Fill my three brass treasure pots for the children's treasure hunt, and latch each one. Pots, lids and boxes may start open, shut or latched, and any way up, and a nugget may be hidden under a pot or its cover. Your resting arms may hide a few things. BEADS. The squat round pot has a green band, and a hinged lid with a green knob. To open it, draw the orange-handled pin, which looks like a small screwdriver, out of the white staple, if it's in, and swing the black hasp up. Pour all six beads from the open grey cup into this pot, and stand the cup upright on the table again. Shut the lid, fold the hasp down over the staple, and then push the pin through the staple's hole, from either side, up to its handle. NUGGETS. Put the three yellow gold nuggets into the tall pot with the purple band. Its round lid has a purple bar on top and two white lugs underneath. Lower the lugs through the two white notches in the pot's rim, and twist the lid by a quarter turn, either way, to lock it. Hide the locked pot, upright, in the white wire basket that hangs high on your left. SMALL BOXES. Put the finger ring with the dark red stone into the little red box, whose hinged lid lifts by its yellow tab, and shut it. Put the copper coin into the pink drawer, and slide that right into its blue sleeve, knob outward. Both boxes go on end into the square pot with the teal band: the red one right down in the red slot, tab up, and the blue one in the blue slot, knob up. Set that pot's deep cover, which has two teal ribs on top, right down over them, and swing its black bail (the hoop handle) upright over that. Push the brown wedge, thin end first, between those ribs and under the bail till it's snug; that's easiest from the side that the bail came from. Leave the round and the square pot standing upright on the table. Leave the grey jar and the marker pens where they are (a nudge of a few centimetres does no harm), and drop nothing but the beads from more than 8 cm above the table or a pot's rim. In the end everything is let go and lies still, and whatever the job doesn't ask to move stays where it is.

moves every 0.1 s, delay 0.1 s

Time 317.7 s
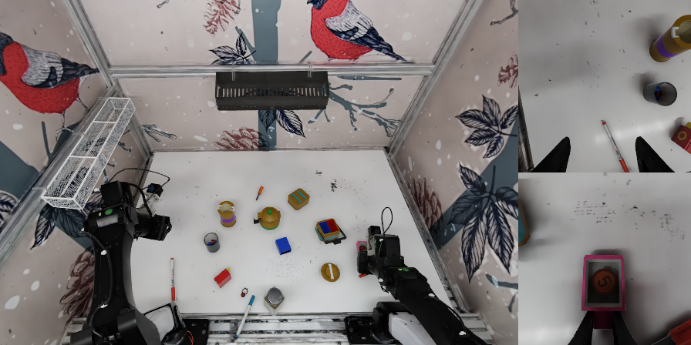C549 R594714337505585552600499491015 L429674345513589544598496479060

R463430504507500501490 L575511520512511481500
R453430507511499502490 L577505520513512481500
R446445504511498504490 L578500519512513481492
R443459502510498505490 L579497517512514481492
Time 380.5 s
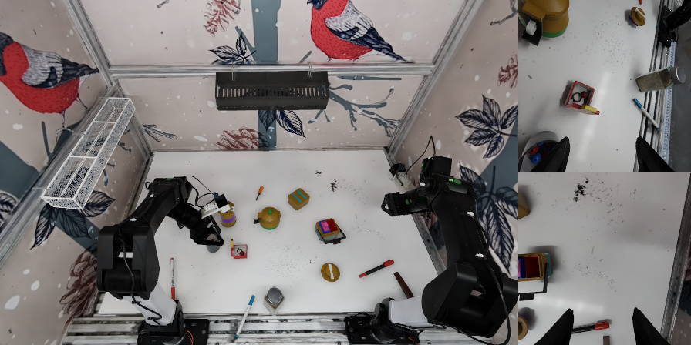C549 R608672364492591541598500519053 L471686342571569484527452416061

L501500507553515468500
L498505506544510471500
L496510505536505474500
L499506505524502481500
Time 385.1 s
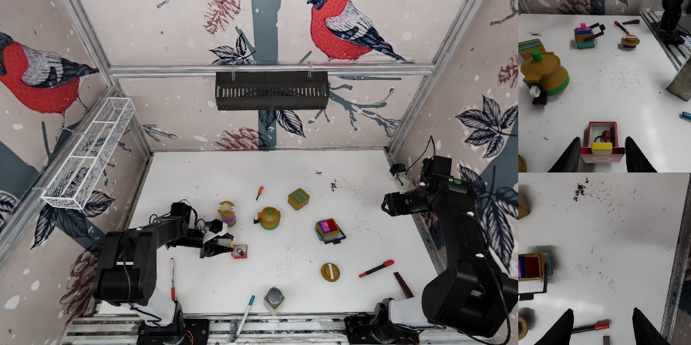C549 R608672364492591541598500519053 L479697343591540505505500400040

L500499500500500500494
L500500500500500500494
L500500500500500500494
L500499500500500500494
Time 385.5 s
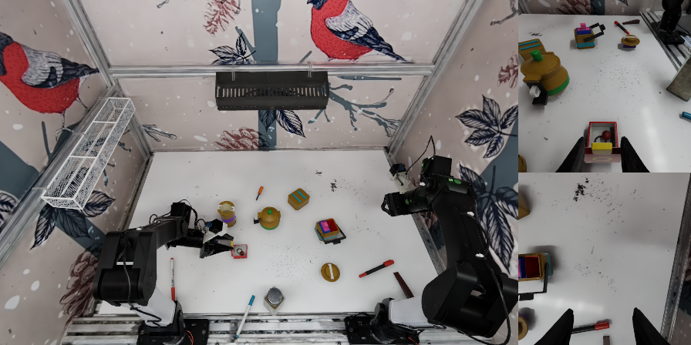C549 R608672364492591541598500519053 L479697343591540505505500400031

L500500500500500500494
L500500500500500500494
L500500500500500500494
L500500500500500500494
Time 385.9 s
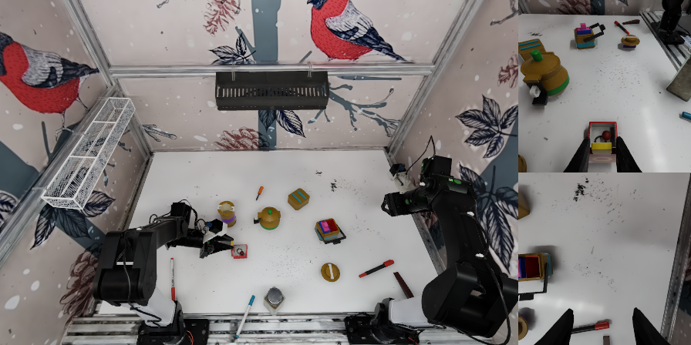C549 R608672364492591541598500519053 L479697343591540505505500400023

L500500500500500500494
L500500500500500500494
L500500500500500500494
L500500500500500500495
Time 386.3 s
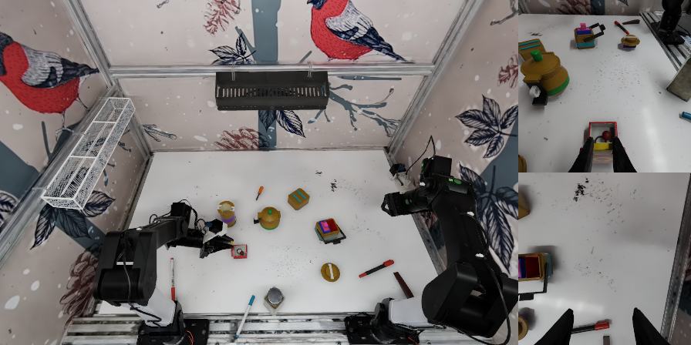C549 R608672364492591541598500519053 L479697343592540505505500400018

L500500500500500500495
L500500500500500500507
hold
hold
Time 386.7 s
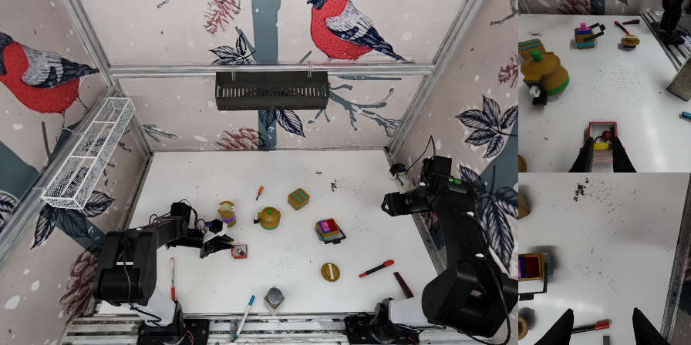C549 R608672364492591541598500519053 L479697343592540505506500400018

hold
L501508501496498516500
L501517501492495533500
L504518502493494543500
L501519506495493546500
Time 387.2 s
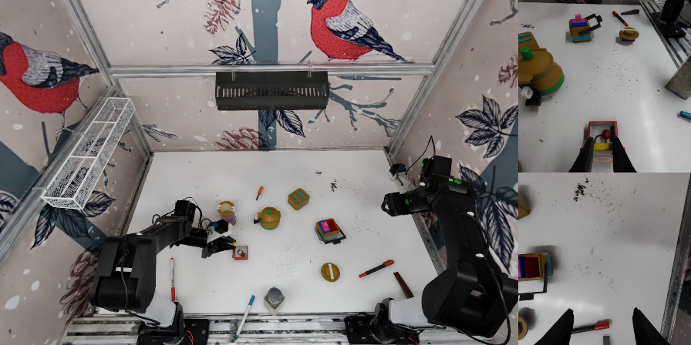C549 R608672364492591541598500519053 L482697341586551502504499400018

L498520508496491546500
L495520508497491546500
L493521507498492546500
L492521507498492546500
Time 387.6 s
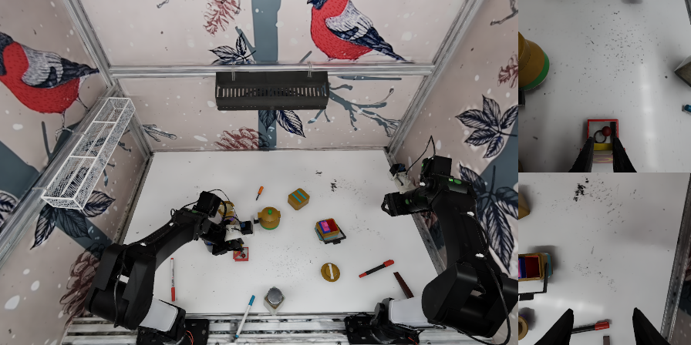C549 R608672364492591541598500519053 L488699341560580500503498400018

L490521509499492545500
L489520509500493546500
L487520508501494546500
L486520507501495546500
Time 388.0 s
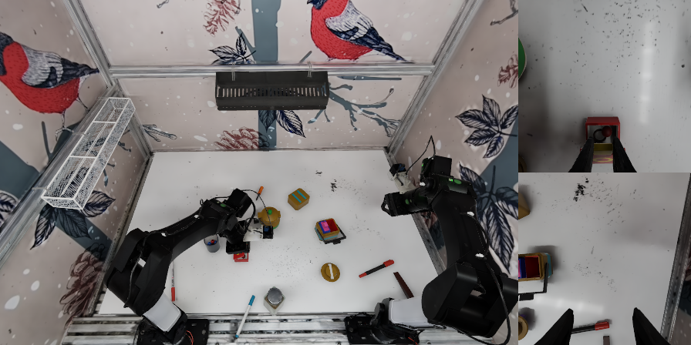C549 R608672364492591541598500519053 L492703341527596497504496400018

L484519507502495546500
L482518507502496546500
L489521509503498541500
L496523512503501536500
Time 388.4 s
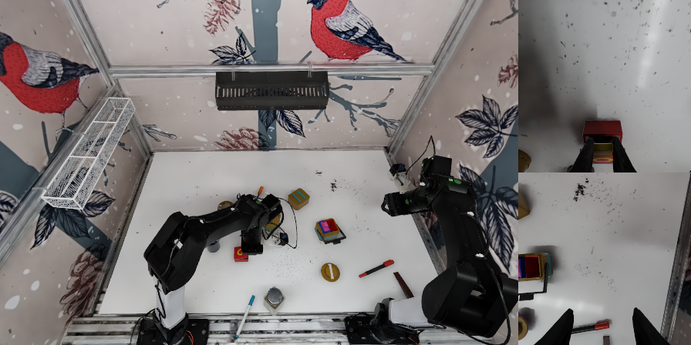C549 R608672364492591541598500519053 L494708341489599495505496400018

L495517512504501525500
L494511512505500516500
L493506512506500508500
L495506512505500506500
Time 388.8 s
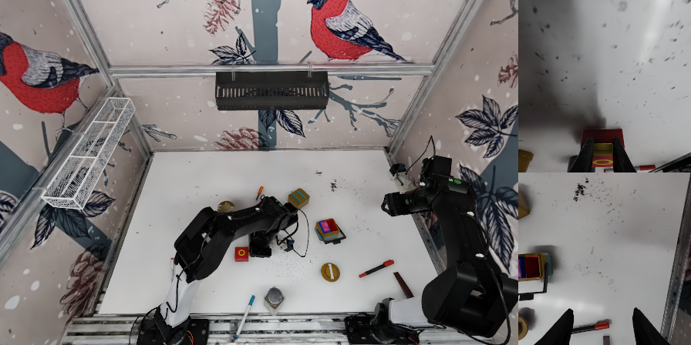C549 R608672364492591541598500519053 L495711341468595494505495400018

L494506512505501506500
L494506512505501506500
L494506511504501505500
L495505509504501504500
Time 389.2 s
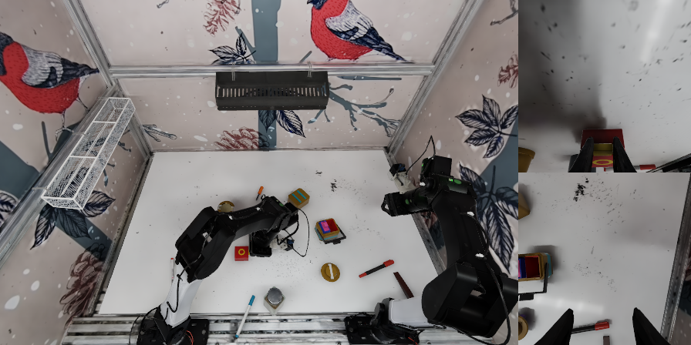C549 R608672364492591541598500519053 L494712342466594495506497400018

L496505506502501503523
L497505505502501502523
L497503503501500502514
L497496500
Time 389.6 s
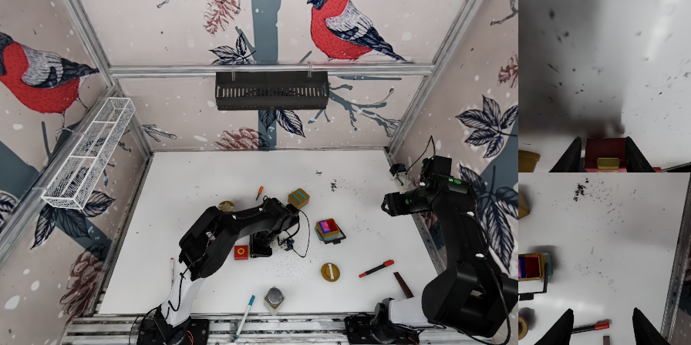C549 R608672364492591541598500519053 L494714344464593498505500400039

L496494498
L497495497
L497495497
L497495497
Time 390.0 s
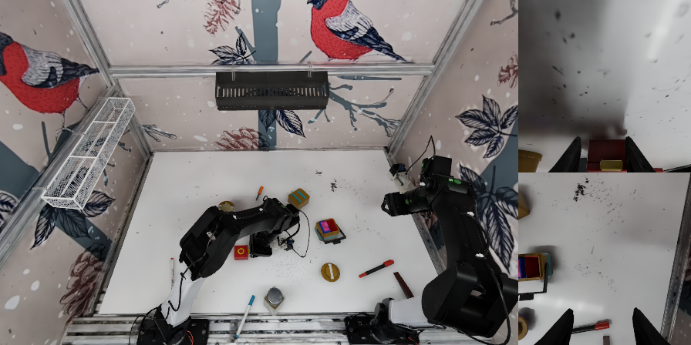C549 R608672364492591541598500519053 L494714344463593499504501400040

L498495498
L499496498
L500496499
L501497499
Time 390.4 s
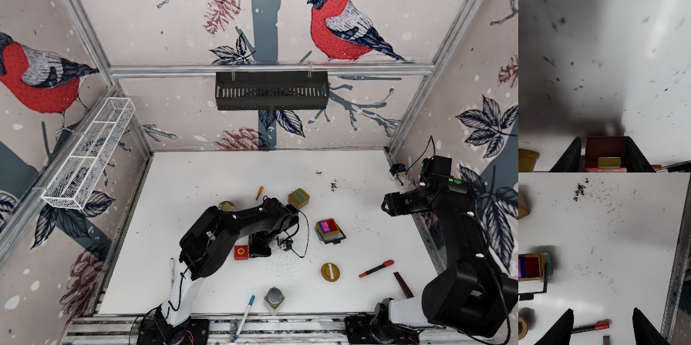C549 R608672364492591541598500519053 L493714343462593498505499400040

L501497500
L501498500
hold
hold
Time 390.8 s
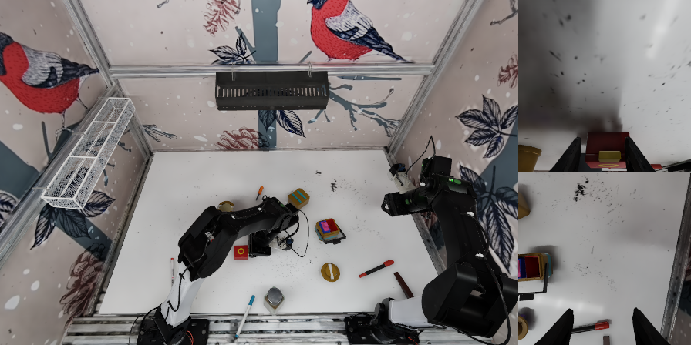C549 R608672364492591541598500519053 L493713344463593498505500400040

hold
R474504501505490504500 L506487502502496496500
R448509501511480508500 L511472505505492493500
R427515497513473511500 L491464505509484489500
R422513496515470512500 L470461504512477486500
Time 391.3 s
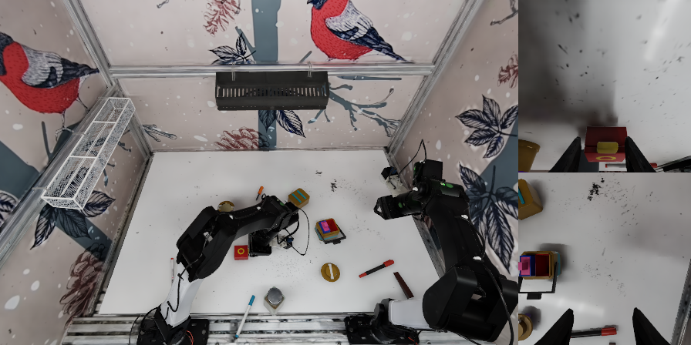C549 R599676362484590541596503529053 L494709344466594498509501400040

R423510498516471512500 L446464500512472485500
R423511498516471512500 L440469500512469484500
R422511497516471512500 L444474502513470483500
R422510497516471513500 L447476503514470482500
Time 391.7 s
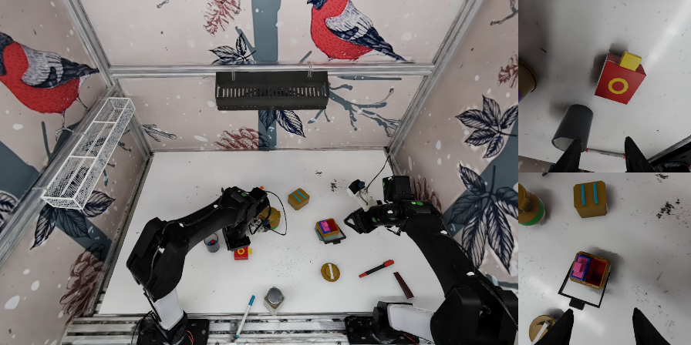C549 R575683358462583541581509557053 L475696342480598502540510409040

R421508496516471514505 L448476504515471481500
R420507496516470515505 L449475506515471480500
R419507495516470515511 L450474508516472480500
R419508494515470515508 L451474510516473480500
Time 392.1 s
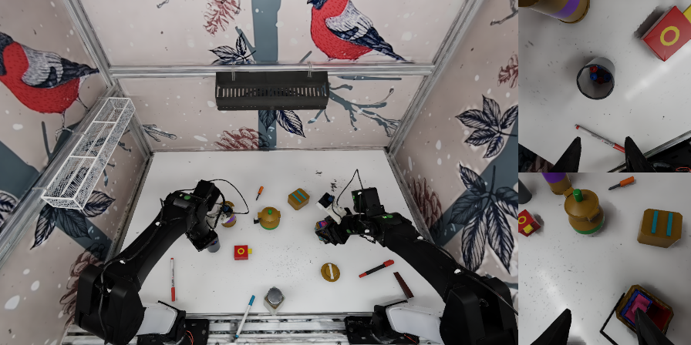C549 R551689354441574533558510581059 L454686340495599512572512432040

R419509491515470515509 L451474512516474480500
R420508490515470516505 L452473513517475480500
R422512488514470515505 L446473513517474484500
R424515487513470515500 L440471514518473488500
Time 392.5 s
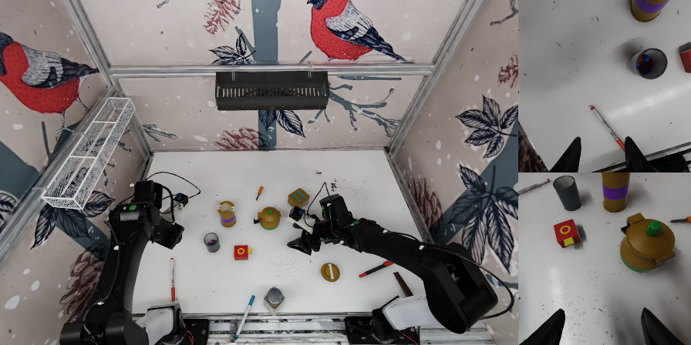C549 R526697349426565517529508595070 L433678339505596527594505467040

R427521486510472513500 L459476516514484493500
R428521489508473512500 L481482518511496497500
R448506497508482511500 L499489518508505499500
R470493502508489510500 L501493517506505500500
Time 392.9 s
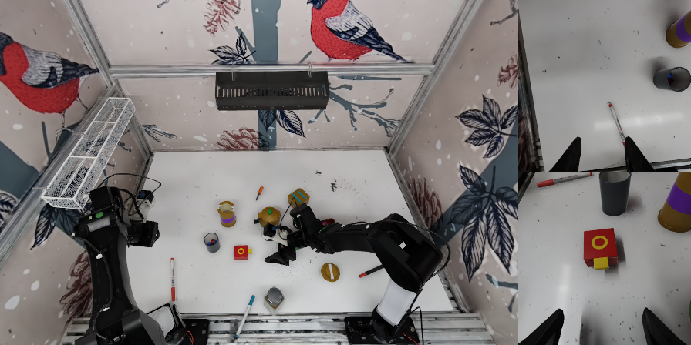C549 R506710342420560496501507600071 L421673338505593537599499490040

R487484504506495509500 L499494516505504501500
R491485504505497507500 L498494516505504501500
R493487504504497506500 L498494515505503501500
R494489504503498505500 L498495512505503502500
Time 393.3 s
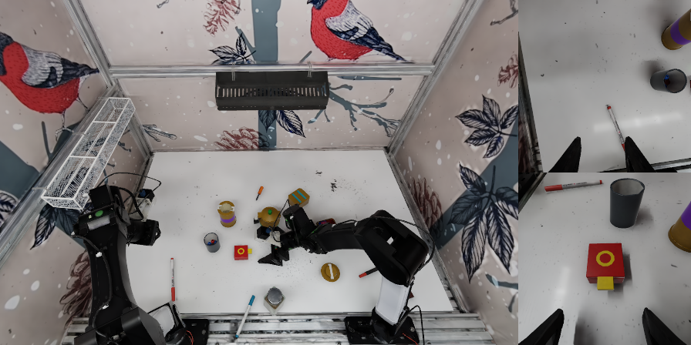C549 R502710342418557494496504600071 L421672340507592538599498488040

R496490503502498504500 L499496508504502502500
R497493502502499503500 L499498504
R499496502 L499499502
R500498501
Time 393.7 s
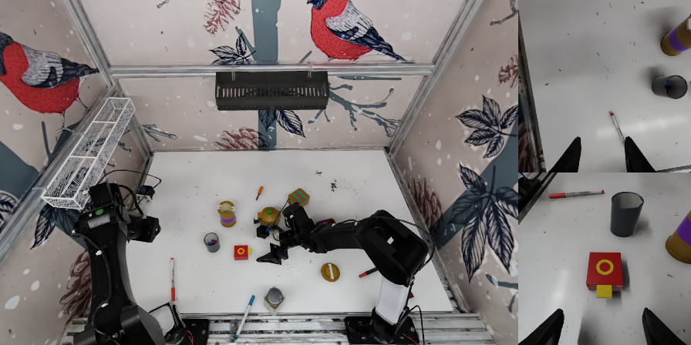C549 R500708342416554494493501600071 L421671342506591541599500485040

hold
hold
hold
R489505502500502500500
R478510503501504501500
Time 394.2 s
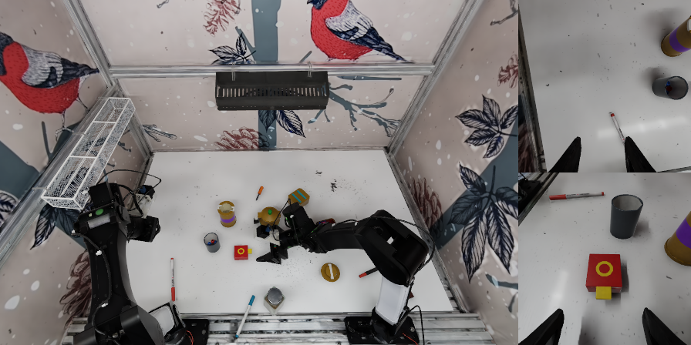C549 R500708342416553494493501600071 L420671342506591542599500485040

R472516503501504501500
R472523500499504499500
R477523500498504498500
R479520501499504498500
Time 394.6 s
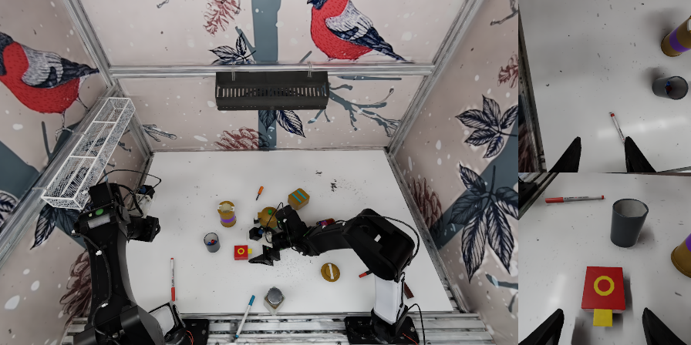C549 R493711342415552494493500600071 L420671342506591542599500485040

R486514502499503498500
R491511502499503498500
R497509502499503497500
R498509502499503497500
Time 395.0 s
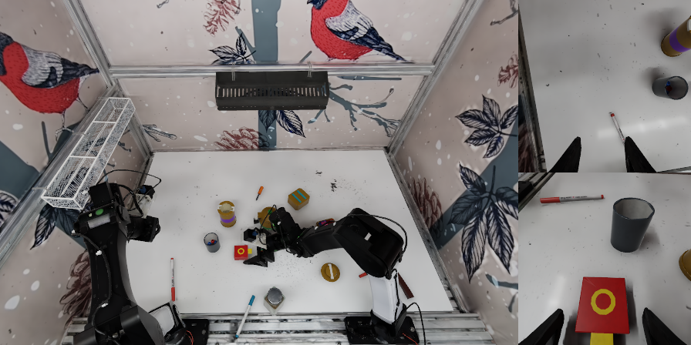C549 R489713342414551494493499600071 L420671342506591542599500485040

R499510501499503497500
R499511501499503497500
R499510500499503497492
R499507499499502498492
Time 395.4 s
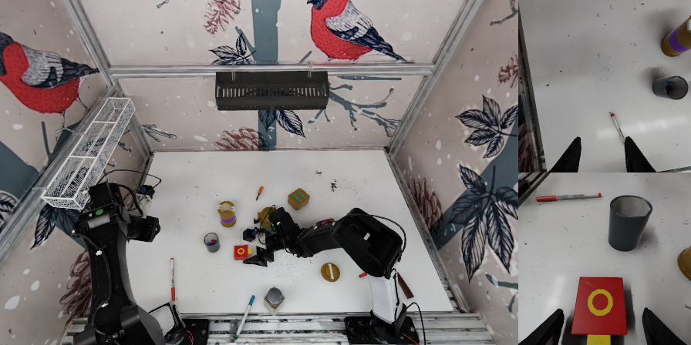C549 R489714342415552495494500600070 L420671342506591542599500485040

R499502500500501499484
R500500501500501500484
R500500501500500500484
R500499500500500501485
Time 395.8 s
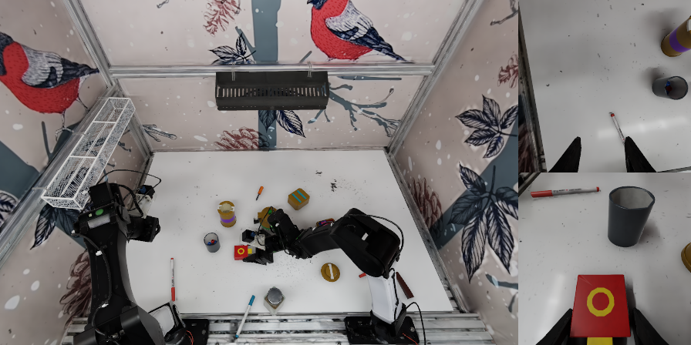C549 R488715342416554496496500600049 L420671342506591542599500485040

R500499500500500501490
R500500500500500501492
R500500500500499500492
R500500499500499500492
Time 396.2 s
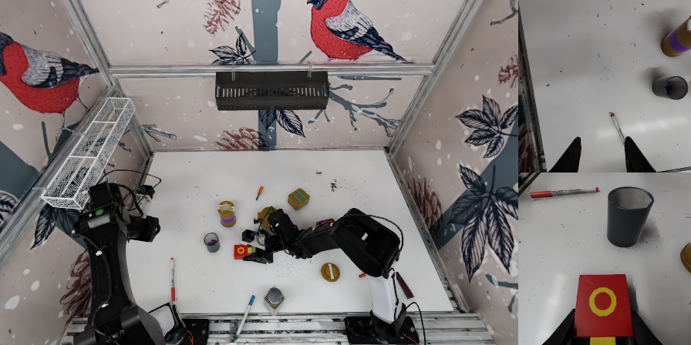C549 R488715342416554497496500600044 L420671342506591542599500485040

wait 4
R505487497493503497490
R510475494487506493490
R521459497478515492490
R530445502474522493490
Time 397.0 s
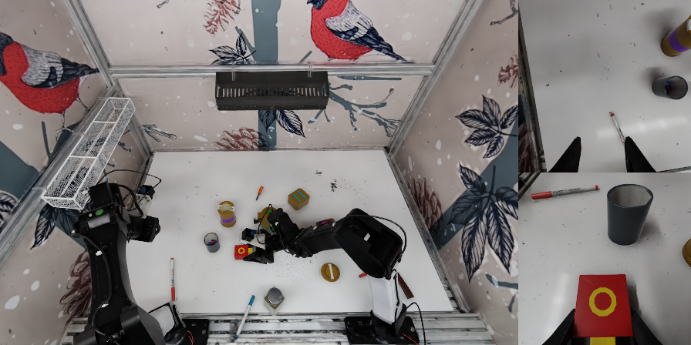C549 R490713341418556495499507600044 L420671342506591542599500485040

R537442507471529494490
R543448511467534492490
R545458511465536492490
R545462510464536492490
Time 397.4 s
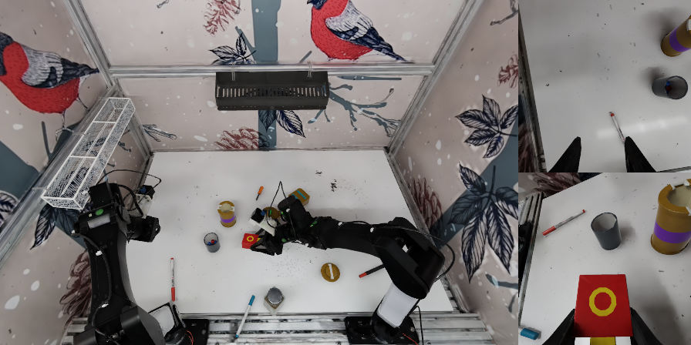C549 R499695343419559501524531592044 L421671342506591542599500485040

R545471509464536492490
R545476509465536493490
R546486507465536493490
R547492505464535493490
